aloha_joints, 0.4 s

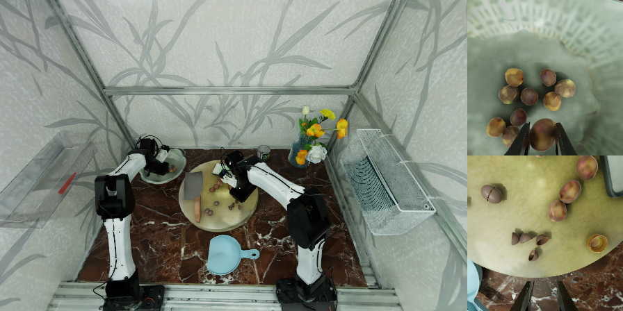R joints 33 108 92 -65 1 -17, 329 -95 131, 14 7 -99, 75 -66 6, 28. L joints 3 136 112 -42 8 21, 552 294 46, 39 -15 -91, -36 -93 0, 25. Camera -112 -62 888, 67 -1 -75, -3 -100 -2
[0.045, 2.381, 1.956, -0.733, 0.147, 0.361, 0.26, 0.573, 1.889, 1.600, -1.126, 0.017, -0.292, 0.29]

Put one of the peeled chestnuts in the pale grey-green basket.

[0.043, 2.381, 1.981, -0.780, 0.145, 0.359, 0.40, 0.606, 2.034, 1.747, -1.308, 0.007, -0.346, 0.28]
